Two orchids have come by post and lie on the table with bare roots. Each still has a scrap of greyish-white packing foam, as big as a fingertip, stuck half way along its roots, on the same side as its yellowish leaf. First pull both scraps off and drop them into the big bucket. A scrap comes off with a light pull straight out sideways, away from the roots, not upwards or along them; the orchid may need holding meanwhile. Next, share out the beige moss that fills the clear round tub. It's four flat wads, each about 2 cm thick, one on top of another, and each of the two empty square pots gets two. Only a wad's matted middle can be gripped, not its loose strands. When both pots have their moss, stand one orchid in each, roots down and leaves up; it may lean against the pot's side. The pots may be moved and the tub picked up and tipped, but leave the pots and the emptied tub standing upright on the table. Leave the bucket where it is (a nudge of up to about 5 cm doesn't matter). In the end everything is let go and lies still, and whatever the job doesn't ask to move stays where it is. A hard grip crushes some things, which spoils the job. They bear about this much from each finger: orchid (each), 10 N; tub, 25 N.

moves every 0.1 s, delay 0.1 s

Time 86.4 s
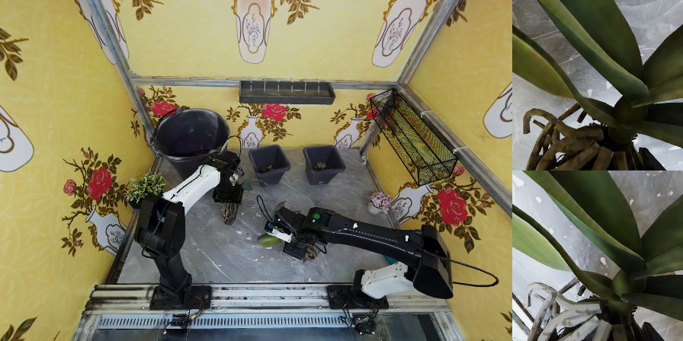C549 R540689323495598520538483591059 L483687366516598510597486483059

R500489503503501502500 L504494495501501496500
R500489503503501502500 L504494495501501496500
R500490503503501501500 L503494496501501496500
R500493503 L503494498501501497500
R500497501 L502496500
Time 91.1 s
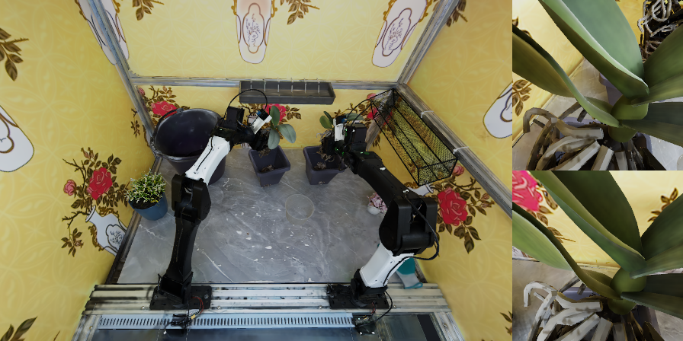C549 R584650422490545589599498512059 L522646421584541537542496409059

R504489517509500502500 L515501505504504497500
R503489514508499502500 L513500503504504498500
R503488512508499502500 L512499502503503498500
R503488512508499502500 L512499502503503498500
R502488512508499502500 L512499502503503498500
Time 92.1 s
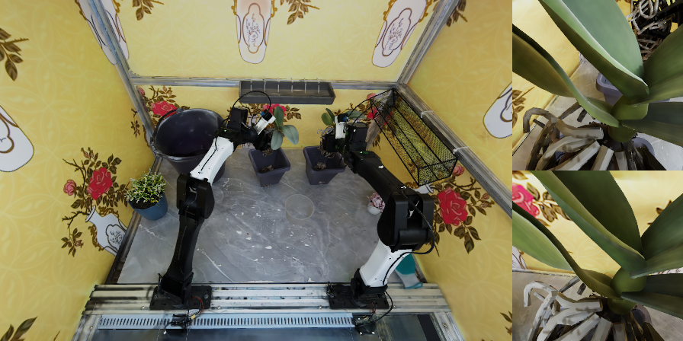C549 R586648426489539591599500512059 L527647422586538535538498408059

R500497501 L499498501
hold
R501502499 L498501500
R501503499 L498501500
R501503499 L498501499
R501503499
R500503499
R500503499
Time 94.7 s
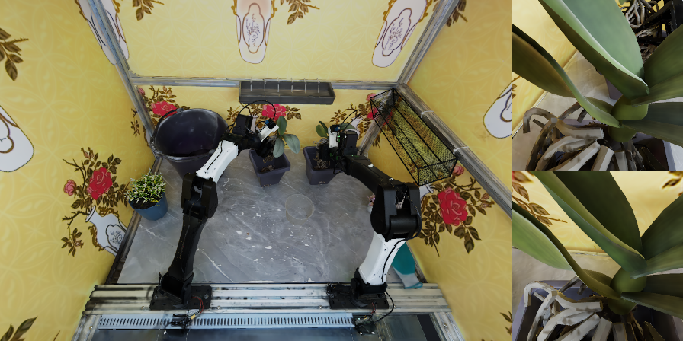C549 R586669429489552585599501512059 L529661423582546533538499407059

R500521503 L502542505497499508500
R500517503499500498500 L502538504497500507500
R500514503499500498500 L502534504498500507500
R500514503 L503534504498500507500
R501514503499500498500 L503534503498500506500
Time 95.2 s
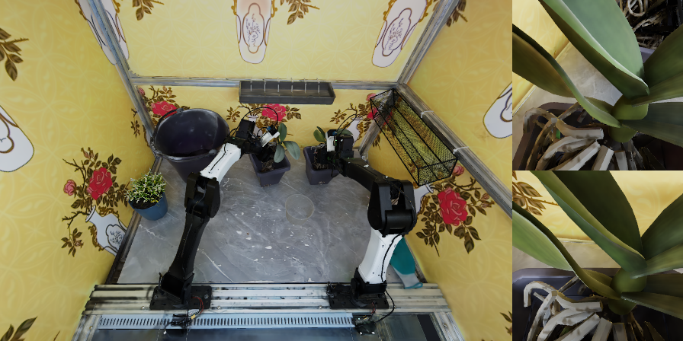C549 R586677430489556582599501512059 L529670424579552532538499408059

R500512503 L503531503498500506500
R500511502499500498500 L503529503498500505500
R500510503 L502531503498500506500
R500509503 L502531503497500506500
R500506502 L502528503498500505500
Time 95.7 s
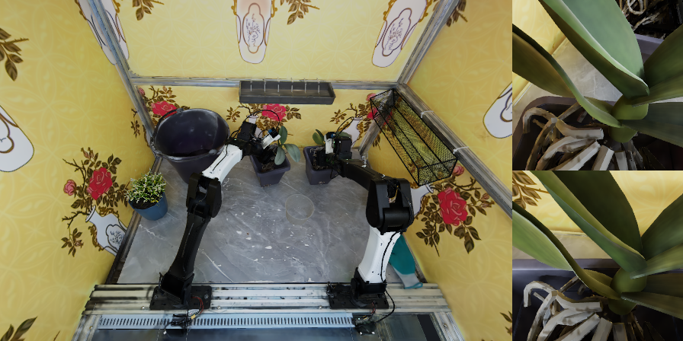C549 R586682430490558581599501512059 L530674424578554532538499408059

R500503502 L502523502498500504500
R500500502 L502520502499501504500
R500501502 L502520502499501504500
R500501502501500498514 L502520502499501504514
R500501501501500498514 L501519501498500503514
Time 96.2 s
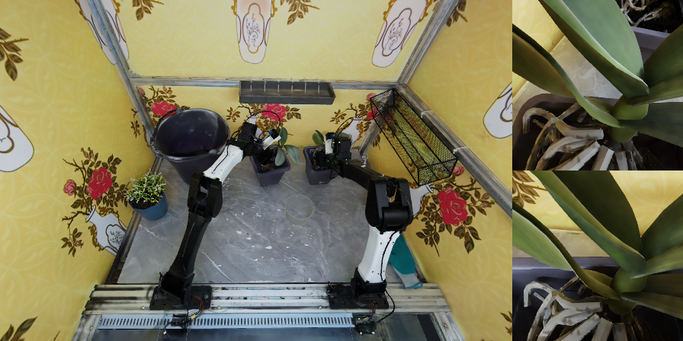C549 R586682431490558581599501512062 L530676425577555531538500408062

R499503500500500498509 L500515500498500502508
R499505498 L499509500
R499507497 L497507501
R498507497 L497506501
R498507497 L497505501
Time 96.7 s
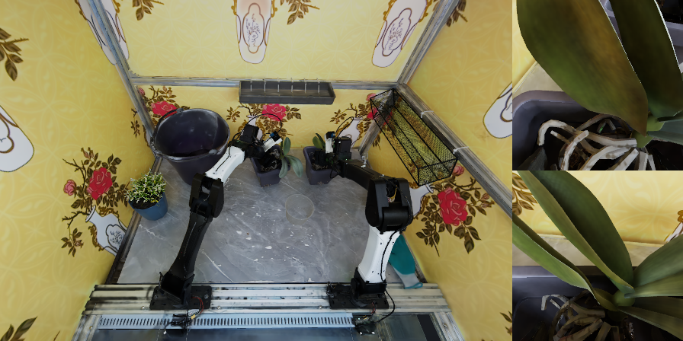C549 R587681432491556582599499511073 L531679424577557530537500407072

R498507497 L498504500
R499506497 L498504500
R500505497 L499504500
R500504498 L499504500
R500503498 L500503499
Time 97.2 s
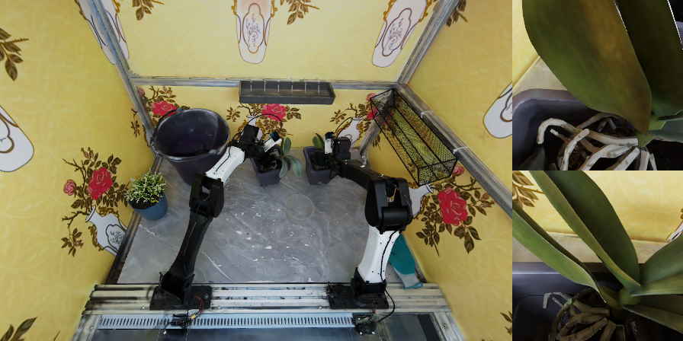C549 R586682431491557582599499512073 L531679424576557530537499407072

R500502499 L500502499
hold
hold
hold
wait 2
R501486494 L494488497
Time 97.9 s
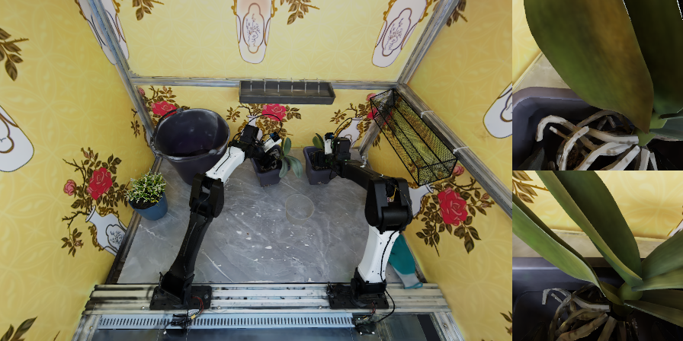C549 R586683431491558581599499512073 L531680424576557530537499407072

R502473489 L489474495
R503454476 L478455490
R505433466 L468432488
R504437472505500501500 L472430491506500498500
R505439467505500501500 L468416487508501496500
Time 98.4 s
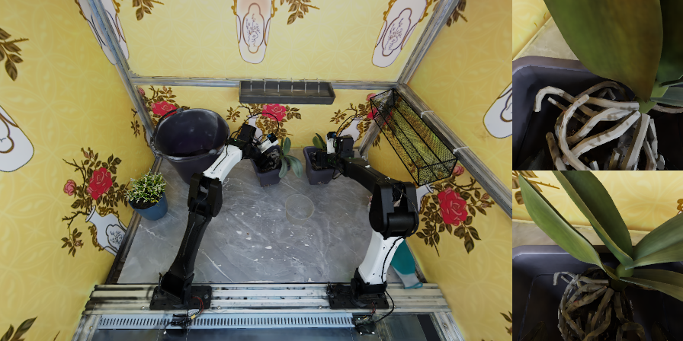C549 R586675425491560579599499512073 L525679422573563527539494408072

R505467476 L481429486508503496500
R506468466 L476428481506504496500
R507463465 L474432480506504496500
R507455461 L471432477505504496500
R506461472 L479440480505503495500
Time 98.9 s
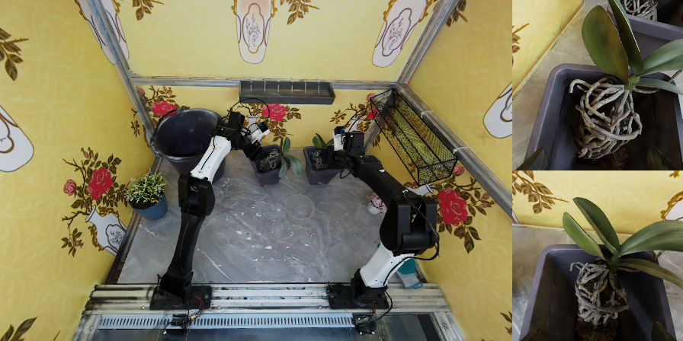C549 R587661414491559580599499512073 L514664420572563530541496409072

R505475483 L491449484506504495500
R504490492 L500461485505505495500
R503494495 L503467488505504495500
R503492497 L504468490505504495500
R503491498 L504468490506504495500
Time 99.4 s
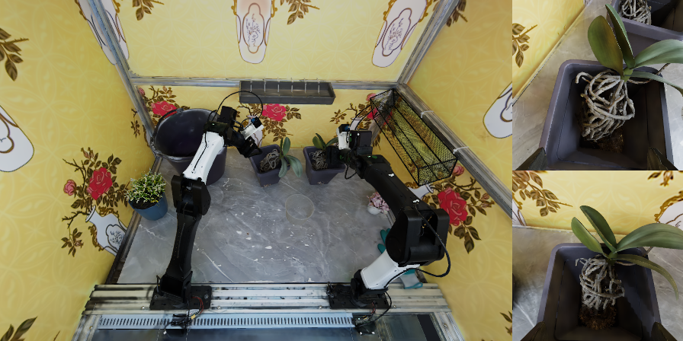C549 R587655409491559580599499512073 L509658418573562530541496409072

R503490498 L503470492506503496500
R502490499 L502474494505502497500
R501490499 L501485497503501498500
R500491499 L501498501
R500494500 L500506502
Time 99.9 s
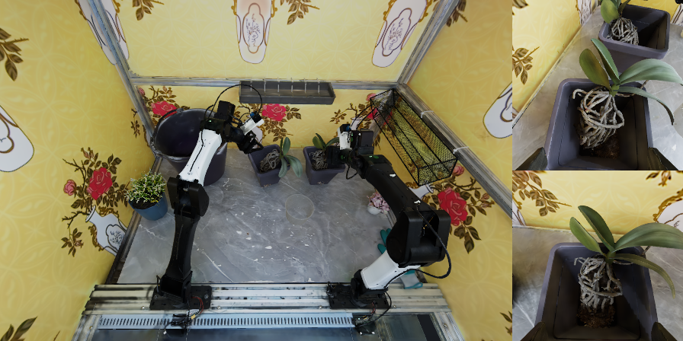C549 R588654409491559581599499512073 L510648416576557531538500407072

R500497500 L500507502
L500507502
L500507502
L499507502
L499507502
L500505502
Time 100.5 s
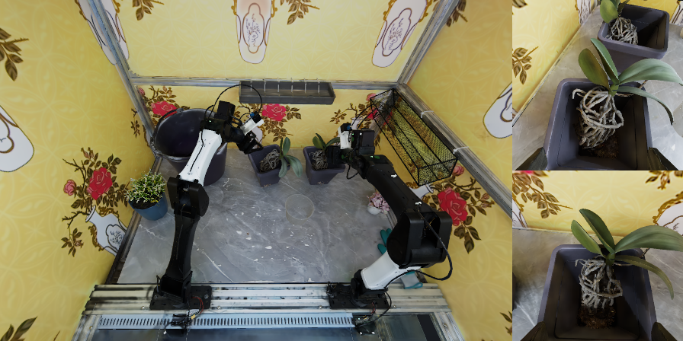C549 R588653408491558581599499512073 L510649416576557530538499407072

L500503502
L500501502
L500501502
L500502502
L499502502
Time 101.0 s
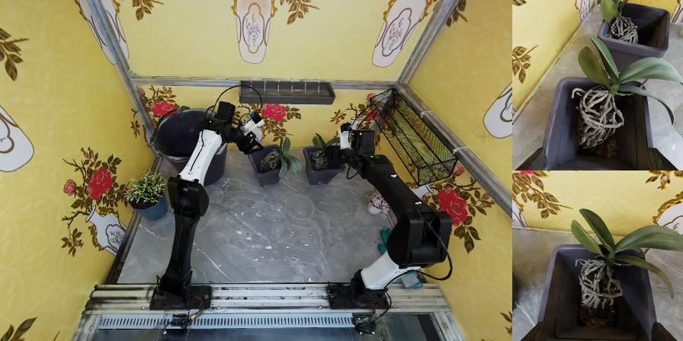C549 R588653409491558581599499512073 L510649416576557530538499407072

L499502502
L500502502
L500502501
L500502501
L499502502
L500502501
L500502501
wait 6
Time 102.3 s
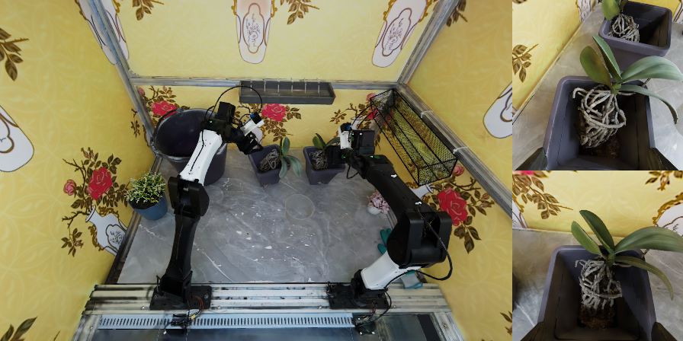C549 R588653409491558581599499512073 L510650416576558530538499407072

done
